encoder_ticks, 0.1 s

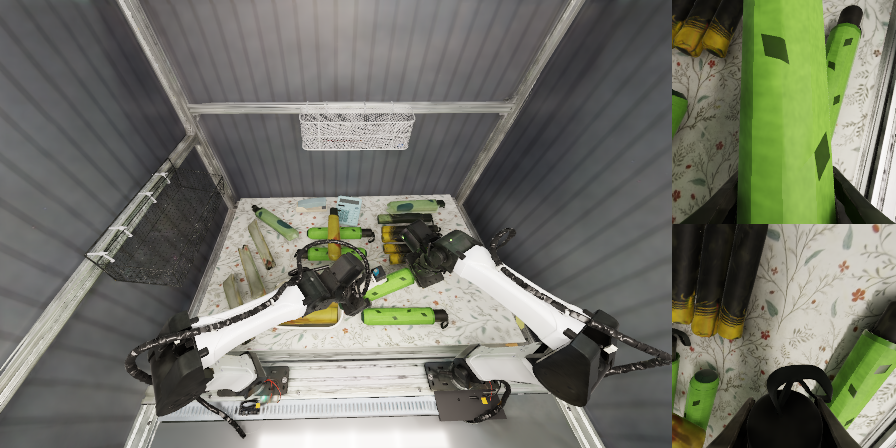R joints 29 81 72 -69 13 100, 258 -201 160, 27 -10 -96, -91 -34 -23, 40. L joints -56 82 61 -31 9 12, 194 -24 152, 21 -58 -78, -94 -33 0, 54. Camera -53 57 795, 63 -1 -77, -2 -100 -1
2381,2968,2862,1263,2201,3183,40,1414,2983,2741,1701,2152,2182,54

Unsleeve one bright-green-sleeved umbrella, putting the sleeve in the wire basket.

2272,2947,2853,1277,2195,3079,0,1442,2887,2675,1650,2167,2211,14
